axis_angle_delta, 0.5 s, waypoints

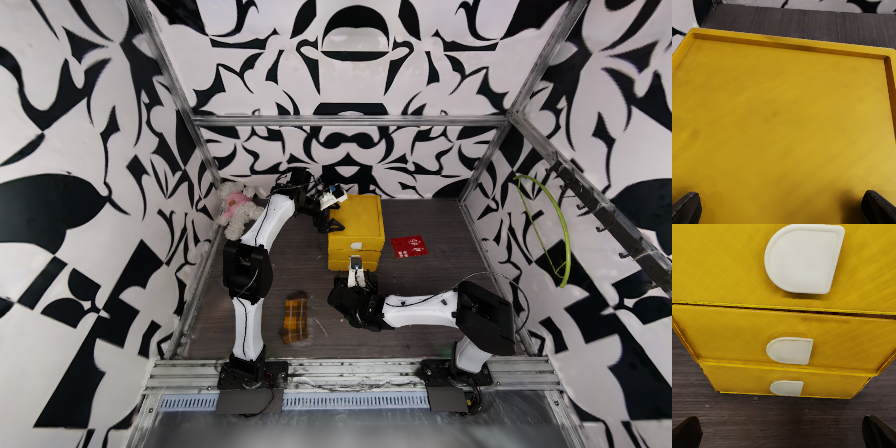R 275 -2 134, 92 -1 -38, 0 -100 4, 88. L 437 48 235, 12 -82 -57, -99 -13 -1, 90. Camera -127 76 894, 63 -2 -78, -1 -100 2

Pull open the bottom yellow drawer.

right position: -2.3 -0.5 -6.8; rotation: 0.48 -0.25 -0.84 3.7; gripper: 8.9
left position: 0.6 0.3 -1.3; rotation: 0.58 0.57 0.59 2.6; gripper: 9.0
